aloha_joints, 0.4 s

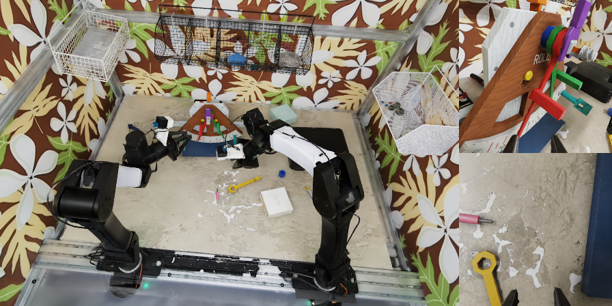R joints 33 113 91 -48 -23 -70, 339 1 101, 3 49 -87, 96 24 17, 30. L joints -1 92 31 55 43 -7, 393 180 167, 70 -71 -9, -69 -70 20, 29. Camera -158 2 876, 57 2 -82, 8 -100 3
[-0.020, 1.614, 0.544, 0.964, 0.756, -0.117, 0.30, 0.577, 1.978, 1.594, -0.845, -0.396, -1.214, 0.32]

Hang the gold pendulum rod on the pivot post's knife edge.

[0.053, 1.700, 0.604, 1.042, 1.033, -0.141, 0.31, 0.677, 2.054, 1.695, -1.089, -0.134, -1.329, 0.32]
